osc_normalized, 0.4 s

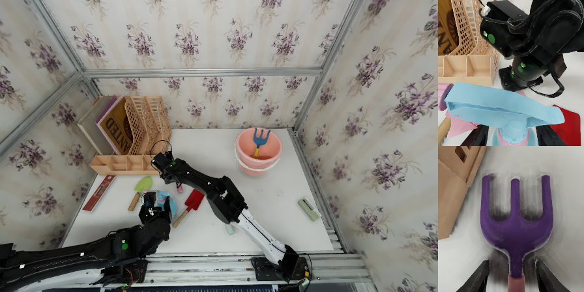R 401 151 16, 46 17 -87, 35 -94 0, 50. L 222 158 144, 96 2 -26, 2 -100 -1, 50. Camera -61 -65 795, 65 -1 -76, -1 -100 0

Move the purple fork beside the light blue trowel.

[-0.002, 0.001, -0.003, 0.000, 0.000, 0.000, -0.13, -0.001, 0.001, -0.003, -0.004, -0.008, -0.002, -0.11]
